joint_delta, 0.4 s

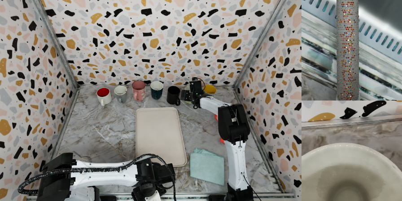R joints 12 135 99 -6 13 12, 611 -214 66, 76 -7 -65, -10 -100 0, 94. L joints -79 83 55 -59 14 71, 8 56 98, -22 -10 -97, -49 87 2, 76. Camera -120 64 882, 64 -2 -77, -1 -100 1

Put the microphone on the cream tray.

R501499501502500501501 L461555427640501471501
